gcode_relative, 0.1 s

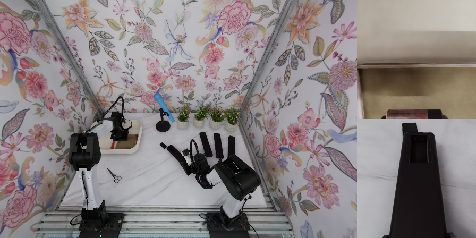R 310 -101 33, 64 57 -51, 66 -75 -2, 47. L 471 316 40, 22 1 -97, 2 -100 0, 44. Camera -112 -68 870, 68 0 -73, 0 -100 0

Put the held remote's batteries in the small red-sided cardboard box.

T1 G91 G1 X-0.5 Y0.7 Z-4.4 A0.2 B-0.1 C0.0 S1.0
T2 G91 G1 X0.6 Y0.1 Z-1.0 A-0.2 B-0.1 C0.1 S37.6
